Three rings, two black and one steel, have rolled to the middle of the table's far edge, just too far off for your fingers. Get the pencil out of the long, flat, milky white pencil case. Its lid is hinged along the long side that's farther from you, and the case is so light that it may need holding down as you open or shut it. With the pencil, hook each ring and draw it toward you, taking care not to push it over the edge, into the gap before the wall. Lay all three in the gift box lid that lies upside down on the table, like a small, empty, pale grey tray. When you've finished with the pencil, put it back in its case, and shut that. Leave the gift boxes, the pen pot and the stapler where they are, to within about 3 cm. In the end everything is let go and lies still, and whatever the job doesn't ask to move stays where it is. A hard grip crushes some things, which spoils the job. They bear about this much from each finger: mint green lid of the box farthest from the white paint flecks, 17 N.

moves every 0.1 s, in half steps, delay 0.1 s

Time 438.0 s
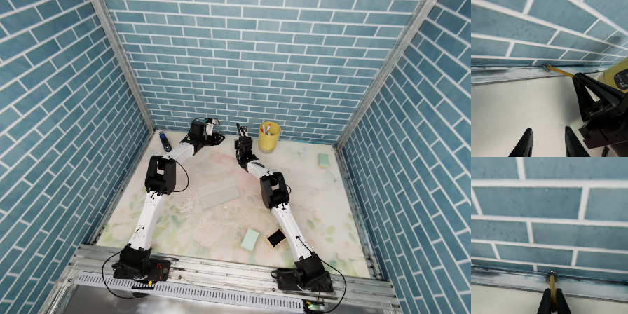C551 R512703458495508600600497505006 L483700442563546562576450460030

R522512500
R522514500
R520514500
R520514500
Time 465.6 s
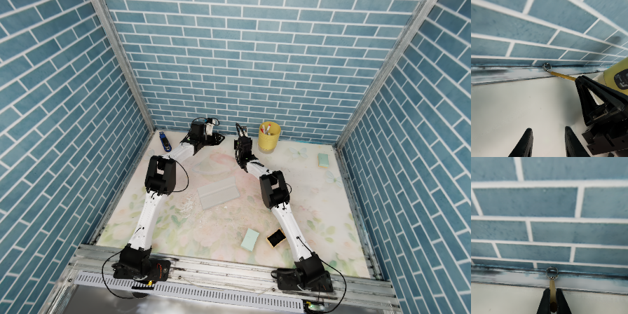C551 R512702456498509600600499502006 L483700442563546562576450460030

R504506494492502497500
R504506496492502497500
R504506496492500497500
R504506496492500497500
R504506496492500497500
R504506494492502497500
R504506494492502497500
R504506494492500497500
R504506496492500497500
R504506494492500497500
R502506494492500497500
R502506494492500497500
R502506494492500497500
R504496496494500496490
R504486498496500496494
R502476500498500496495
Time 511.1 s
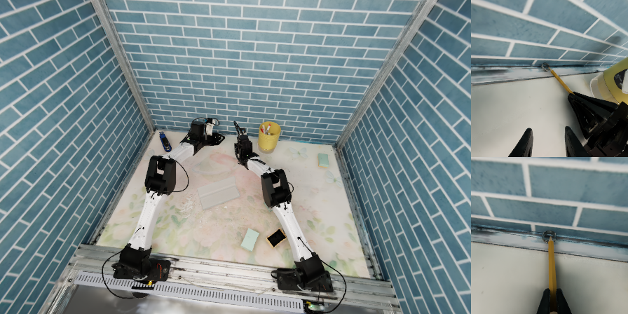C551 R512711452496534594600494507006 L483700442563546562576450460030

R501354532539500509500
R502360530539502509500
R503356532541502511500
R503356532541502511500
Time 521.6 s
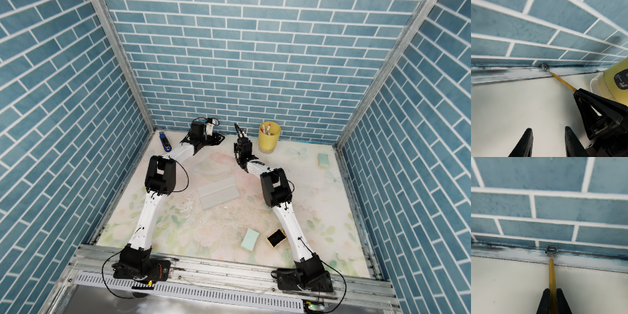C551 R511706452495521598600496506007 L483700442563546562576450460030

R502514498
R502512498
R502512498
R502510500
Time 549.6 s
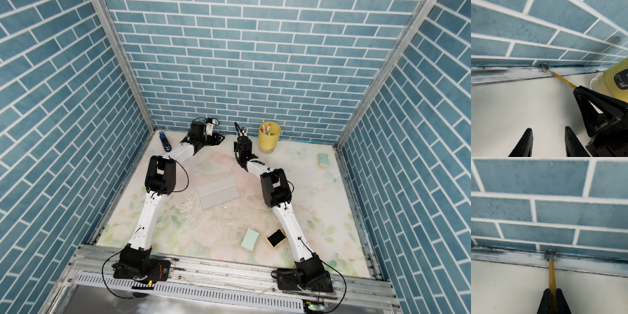C551 R511705453495521598600497506006 L483700442563546562576450460030

R496500498
R496498498
R496498498
R496498498
R496498498
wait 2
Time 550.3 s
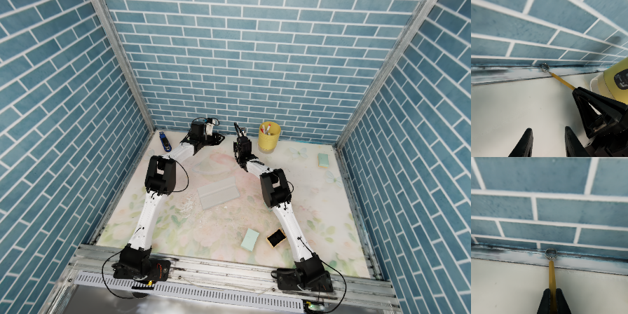C551 R511706453495521598600496506006 L483700442563546562576450460030

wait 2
R502498502
R502498502498500500500
R502498502
R504498504496500500500
R504498506494500500500
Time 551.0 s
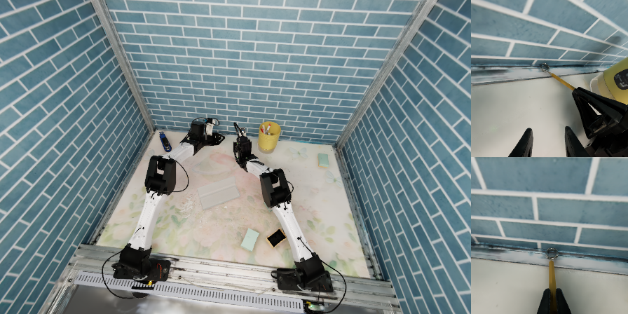C551 R510706453495522598600496506006 L483700442563546562576450460030

R506500505492500501500
R508508505492500499500
R508518503490500499500
R508524503492500499500
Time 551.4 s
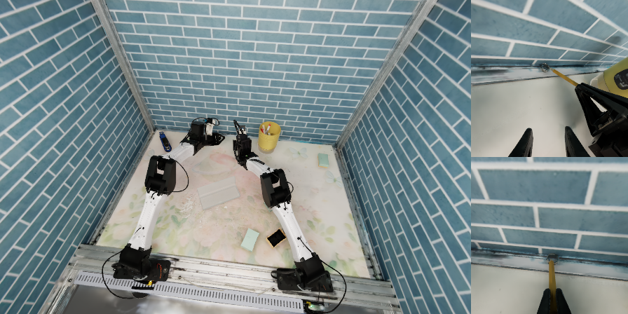C551 R510703454495522597600497505006 L483700442563546562576450460030

R508524503492500499500
R508520503494500498500
R506516504
R506512504
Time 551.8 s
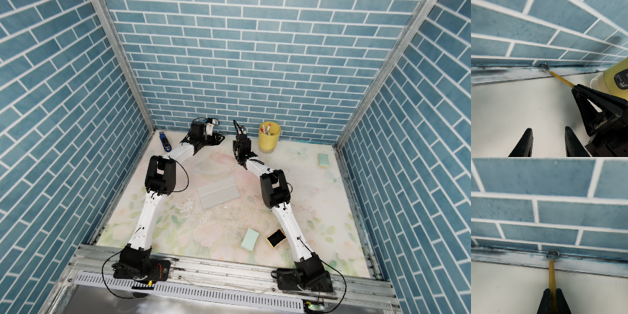C551 R510705454496524597600497505006 L483700442563546562576450460030

R506512505
R506510504
R506510504
R506510502
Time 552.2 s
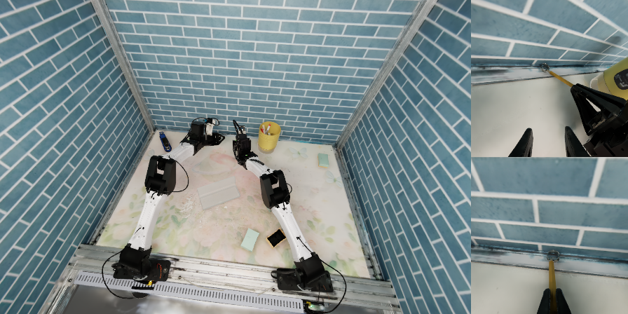C551 R510705454496525597600497505006 L483700442563546562576450460030

R506510502
R508510501
R506510502
R506510502
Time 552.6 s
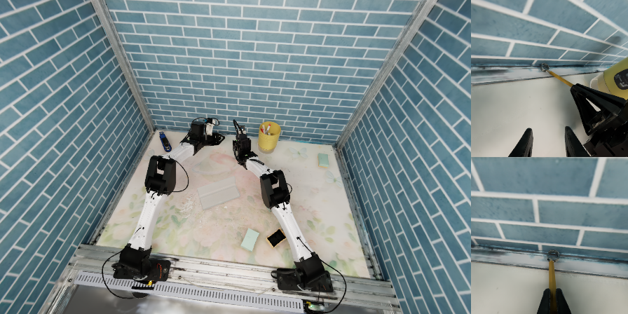C551 R510705454495525597600497506006 L483700442563546562576450460030

R504510500
R502508498
R502508498
R502508498
R502508498
R502508498
R502508498
R502508498
R502508498
R502508498
R502502498
R502496500
R504492500
R504488500
R504486498
R504482498
R504482496
R503480492
R503482490
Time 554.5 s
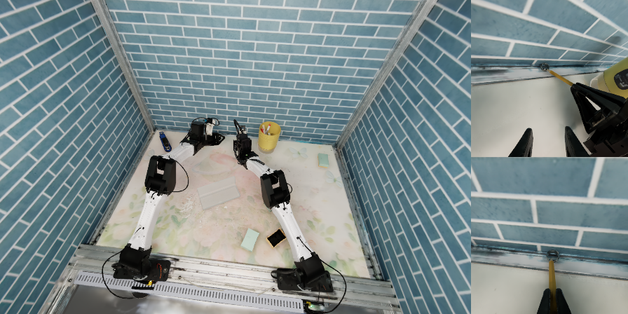C551 R510705455495525597600497506006 L483700442563546562576450460030

R503482488
R503486490
R501488490
R501490492
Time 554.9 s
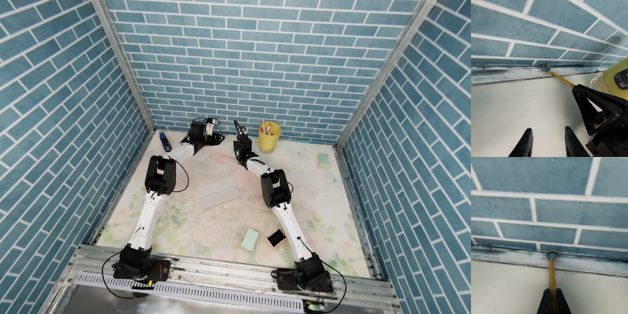C551 R511705454495525597600497506006 L483700442563546562576450460030

R502494494
R502496494
R500496494
R502498494
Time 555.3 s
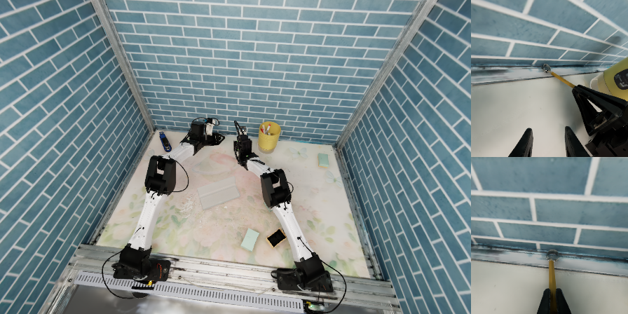C551 R511706454495524597600497506006 L483700442563546562576450460030

R500496494
R502496494
R500496494
R500496494
R500496494
R500496494
R500498496
hold
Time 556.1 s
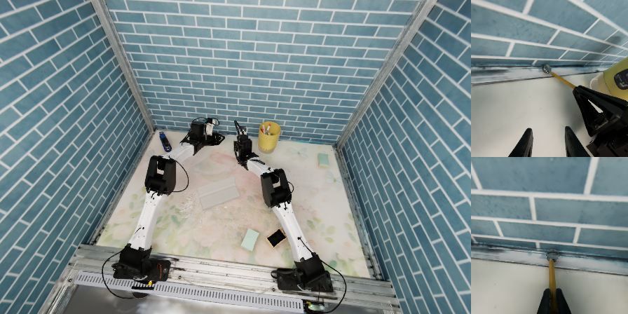C551 R511705453495525597600497506006 L483700442563546562576450460030

hold
hold
hold
R500496500
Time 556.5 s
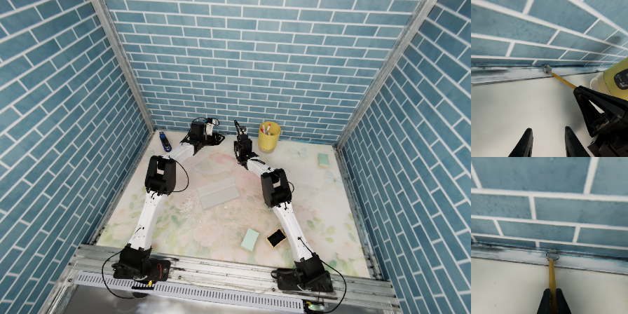C551 R511705453495526597600497506006 L483700442563546562576450460030

R500492502
R500486502
R500480504
R500476504
R500470506
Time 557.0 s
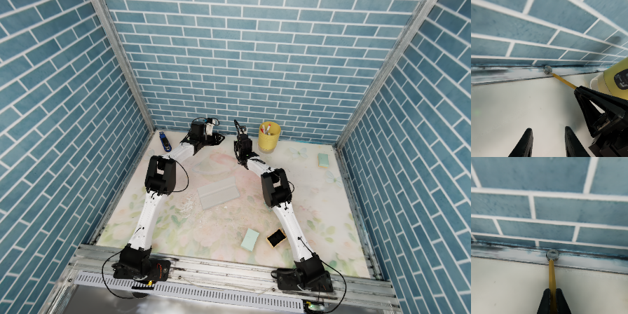C551 R511705453495527596600496506006 L483700442563546562576450460030

R500466506502500502500
R501462508502500502500
R501460508500500502500
R501458508
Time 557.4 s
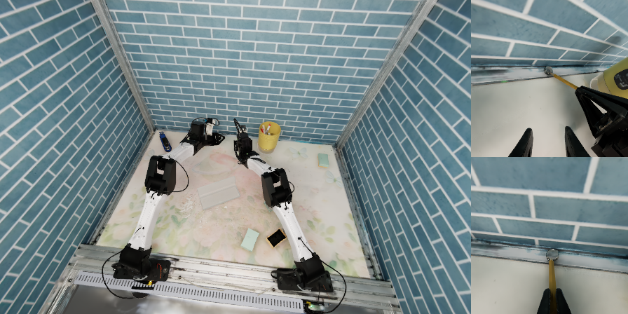C551 R511705452496530595600495506006 L483700442563546562576450460030

R501458508500500504500
R501458508500500504500
R500460506498500504500
R498462506500498506500
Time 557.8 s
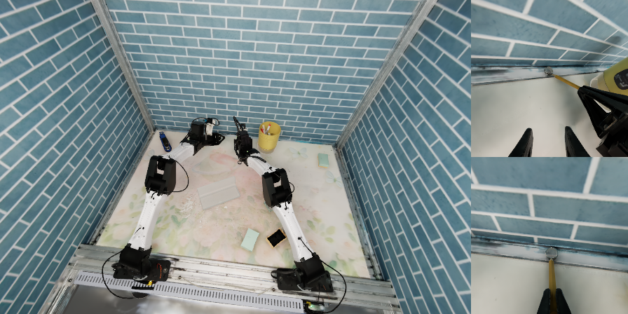C551 R512704452496534594600494506006 L483700442563546562576450460030

R496464506500498506500
R496466506500498506500
R495470506
R495474508502498506500
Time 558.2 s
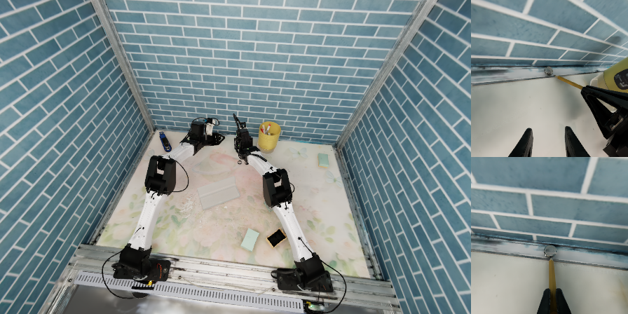C551 R512703452497539592600494506006 L483700442563546562576450460030

R493476511506498505500
R493478511506498505500
R493480513509498507500
R493478513511498507500
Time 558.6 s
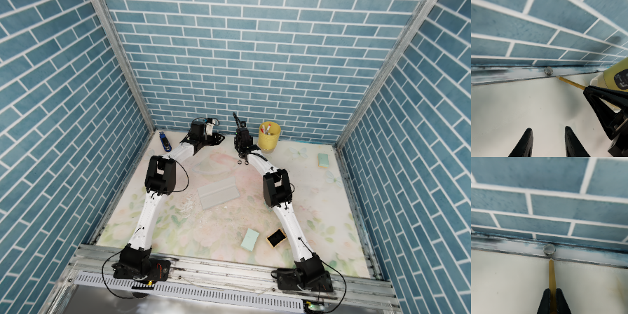C551 R512702451497541591600494506006 L483700442563546562576450460030

R491480515511498507500
R493480515511498507500
R493480515510498505500
R497486512508500505500
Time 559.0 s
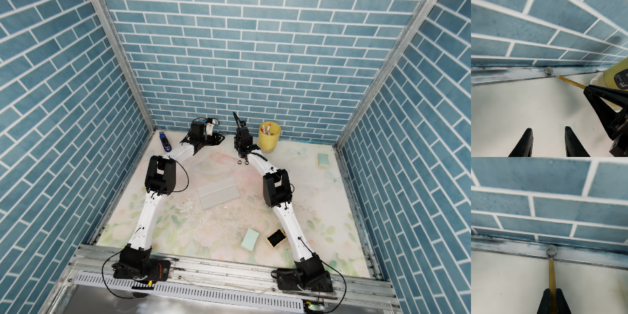C551 R512701451496541591600495507006 L483700442563546562576450460030

R499490510508500503500
R501490508508502501500
R500490506506502502500
R502496504
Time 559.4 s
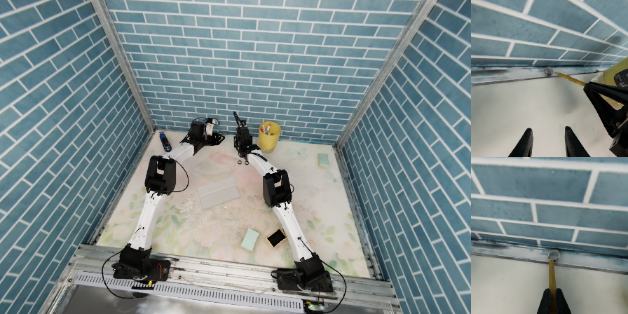C551 R511700452495539592600497507006 L483700442563546562576450460030

hold
R504502500
R504504500
R502504498
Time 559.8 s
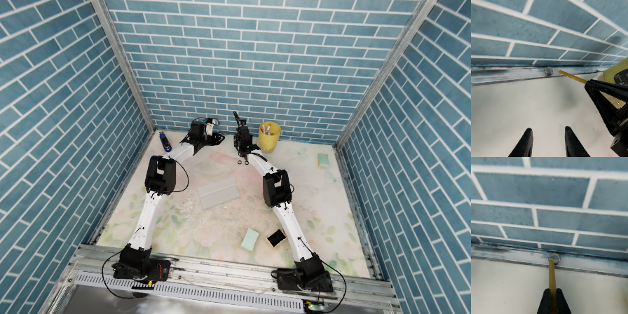C551 R511699453495537593600497507006 L483700442563546562576450460030

R502504498
R502504498
R502504498
R500504498
R500504498
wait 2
R500502500502498500490
R502500500508498499495
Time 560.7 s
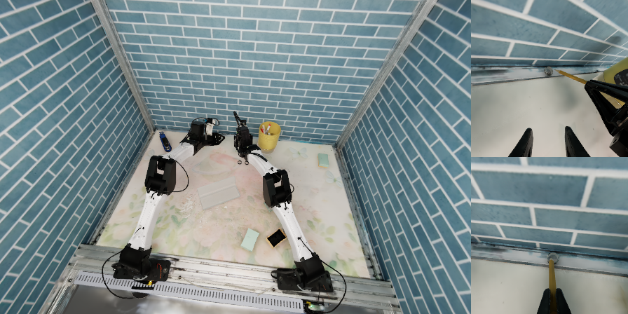C551 R511699453495537593600497506006 L483700442563546562576450460030

R502498504512500501496
R503476510520500500496
R503472510518498501496
R503472510520498498496
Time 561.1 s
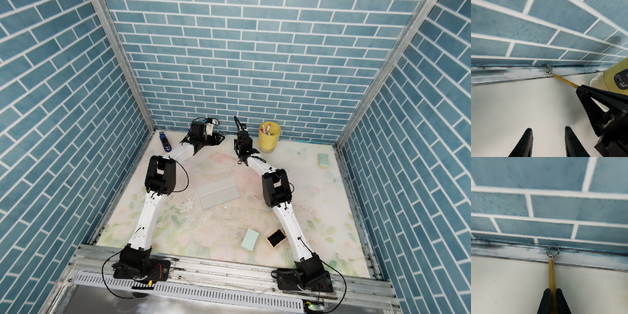C551 R512705453496533594600498505006 L483700442563546562576450460030

R503474510518498499496
R503476512518498499496
R501478512516498499496
R501484512514498499496
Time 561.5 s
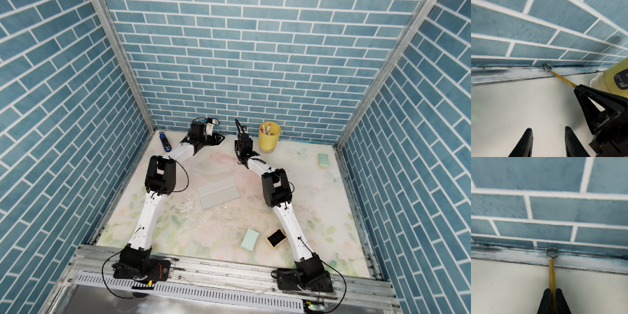C551 R512705453495528596600498505006 L483700442563546562576450460030

R501496510510498497496
R500512506506498496496
R500518504
R500514504
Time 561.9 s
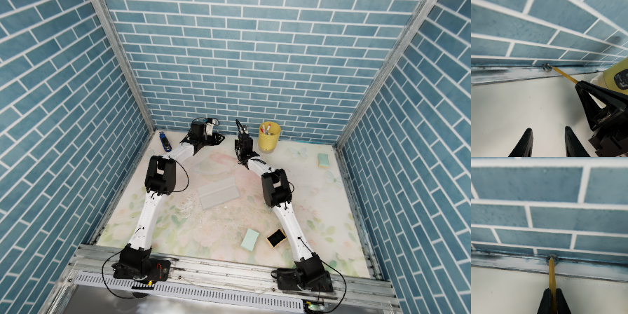C551 R512704455495523597600498505006 L483700442563546562576450460030

R500508504
R500504504
R500504504
R500506504
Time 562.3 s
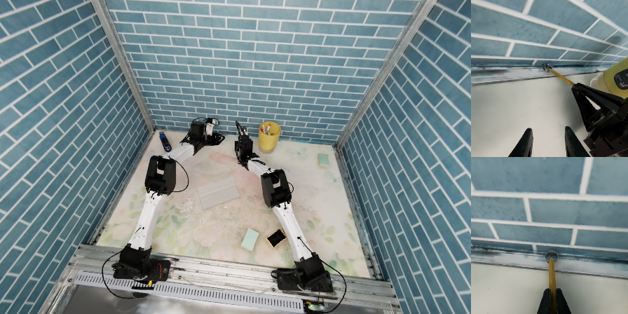C551 R512706455495523597600498505006 L483700442563546562576450460030

R500506504
R500504504
R500504504
R500502502
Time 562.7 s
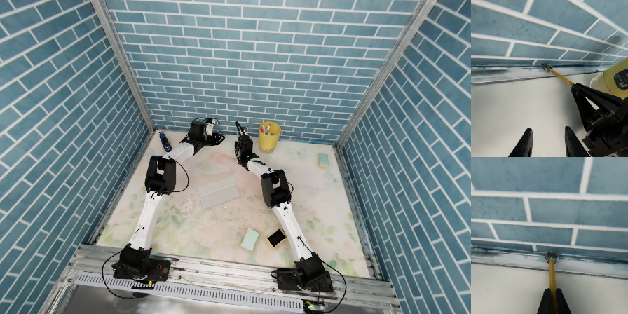C551 R512707455495522597600498505006 L483700442563546562576450460030

hold
R500504502
R500504502
hold
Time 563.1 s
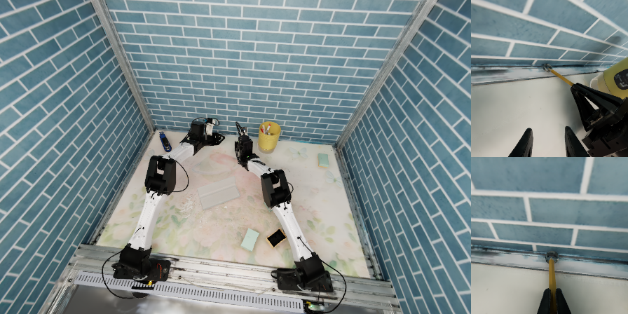C551 R512707455495522598600497506006 L483700442563546562576450460030

hold
hold
hold
hold
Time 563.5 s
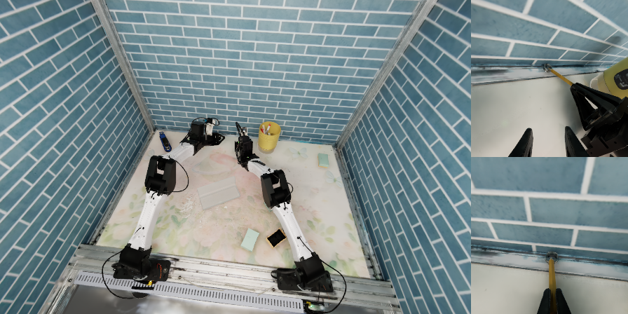C551 R512707455495521598600496506006 L483700442563546562576450460030

hold
R498492502500500502496
R498484502
R496478504504500504496
R496472504506500504496
R496468504506500504496
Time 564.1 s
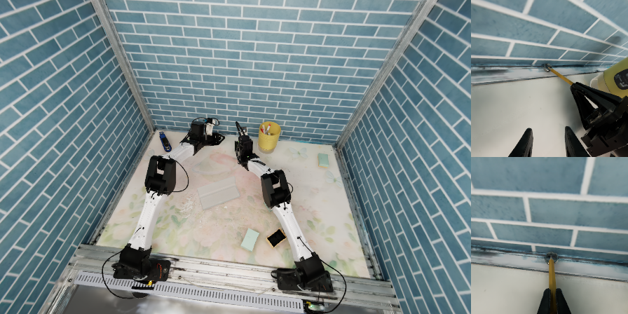C551 R513707455495522598600496506006 L483700442563546562576450460030

R496464506508500503496
R496464506508500505496
R496462506508500505496
R496468504508500503496
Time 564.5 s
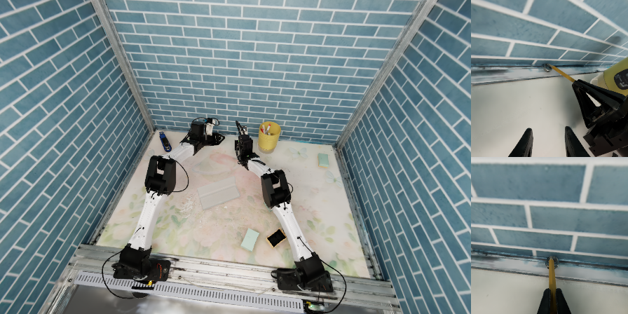C551 R512705456495520598600497506006 L483700442563546562576450460030

R496468504506500504496
R496470504506500504496
R496470502506500504496
R496476502506500504496
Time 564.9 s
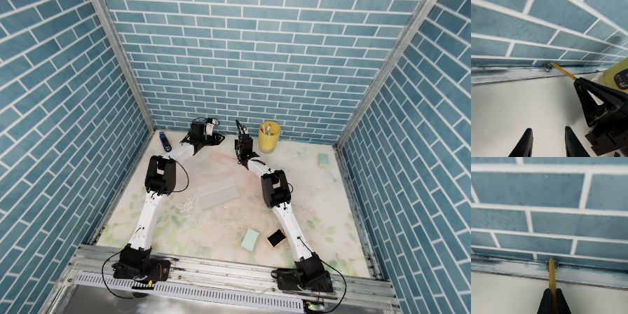C551 R512704456495519598600497506006 L483700442563546562576450460030

R496480500504500504496
R498478500504500504496
R498480500
R498480500
R498480500
R498480500
R498480500
R498482500
R498482500
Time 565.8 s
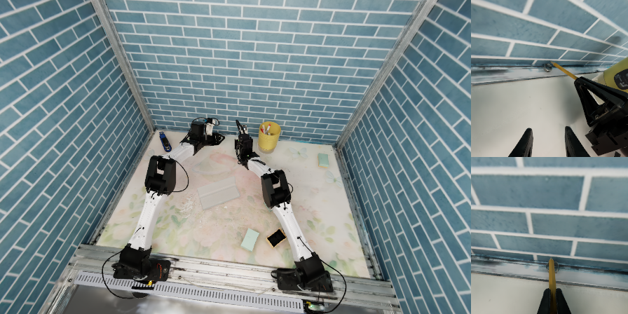C551 R512703456495519598600497506006 L483700442563546562576450460030

R498480502
R498480502
R498480502
R498478498502500500496
R496478496498500496496
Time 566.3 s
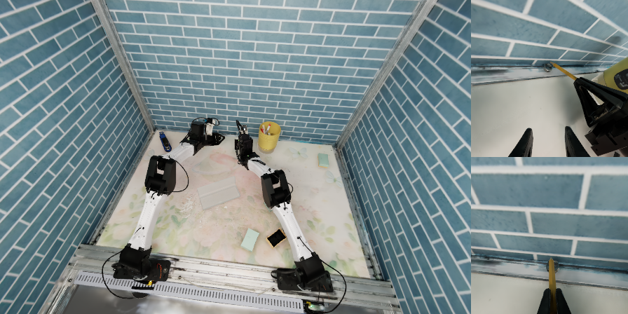C551 R512703456495518598600498506006 L483700442563546562576450460030

R497480492494500496496
R499490488490500495496
R503502486484500495496
R503514484480500496496
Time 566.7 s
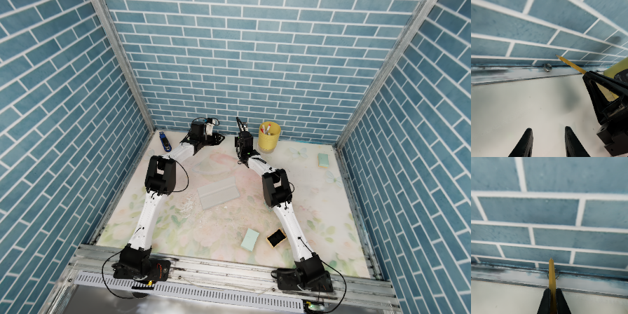C551 R512698456495517598600498506006 L483700442563546562576450460030

R503524484478500496496
R501530482476500496496
R501532484476500496496
R501530486478500496496
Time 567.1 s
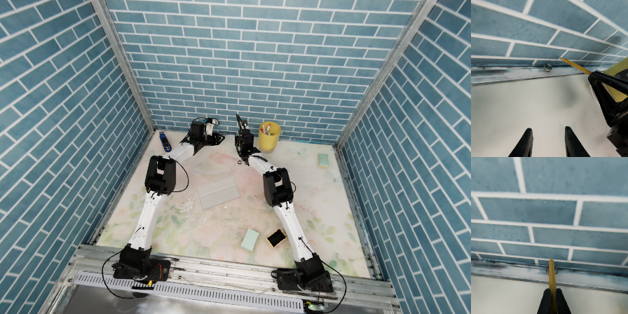C551 R513697455495524597600498505006 L483700442563546562576450460030

R501526490484500495496
R502520494490498497496
R500518496494498498496
R500520496
